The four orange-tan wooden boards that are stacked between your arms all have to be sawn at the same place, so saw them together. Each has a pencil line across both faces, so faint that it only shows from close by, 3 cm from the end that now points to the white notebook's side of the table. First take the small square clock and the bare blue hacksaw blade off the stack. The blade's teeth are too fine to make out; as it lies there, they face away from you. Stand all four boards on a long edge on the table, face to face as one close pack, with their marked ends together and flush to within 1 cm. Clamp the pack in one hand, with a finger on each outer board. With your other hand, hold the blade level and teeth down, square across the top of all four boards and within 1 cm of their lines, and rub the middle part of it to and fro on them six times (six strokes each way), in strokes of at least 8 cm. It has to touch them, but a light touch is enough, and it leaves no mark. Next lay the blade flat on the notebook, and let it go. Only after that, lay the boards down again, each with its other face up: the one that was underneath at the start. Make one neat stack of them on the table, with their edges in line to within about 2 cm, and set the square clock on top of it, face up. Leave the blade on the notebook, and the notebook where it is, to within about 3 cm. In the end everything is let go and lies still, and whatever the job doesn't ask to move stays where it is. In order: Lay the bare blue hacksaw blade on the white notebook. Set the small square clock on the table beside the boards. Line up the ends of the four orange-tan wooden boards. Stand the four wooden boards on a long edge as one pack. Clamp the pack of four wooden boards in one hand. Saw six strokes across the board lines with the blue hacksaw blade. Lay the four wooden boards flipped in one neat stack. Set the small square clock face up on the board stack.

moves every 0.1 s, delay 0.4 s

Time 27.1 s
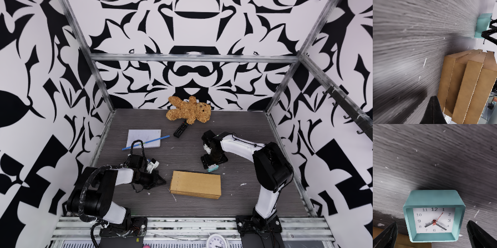C551 R539718351500600501593500537087 L475721328579561506561421506000

R503507498
R502503499
hold
hold
hold
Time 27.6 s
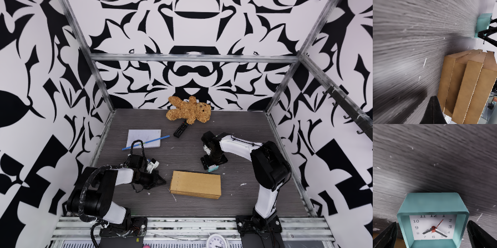C551 R539720350502600499593499537087 L475721328579561506561421506000

R501496498499500499500
R503493495498500498500
R503484495497500499500
R502474496
R498465499499500503500
R494459501501500506500
R496459496501501513500
R497461491500502519500
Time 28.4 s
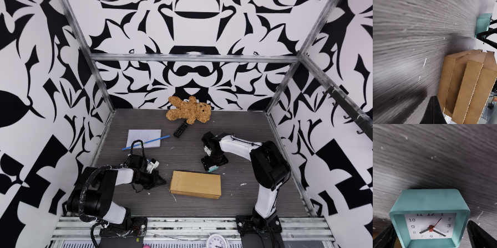C551 R540721349503600496593499537087 L475721328579561506561421506000

R503467484499504524500
R507474477496504527500
R508478474496505528506
R506478476497504529506
R501480478498504530505
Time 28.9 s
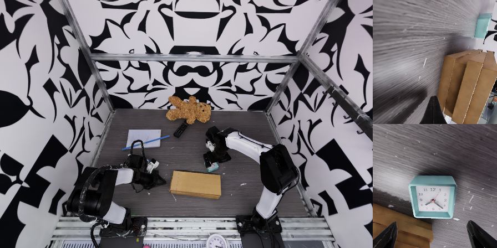C551 R540711349495600496593506536087 L475721328579561506561421506000

R498482479499504531500
R495486479499504531500
R494488479499504531500
R492488480501504531500
R492488482502504531500
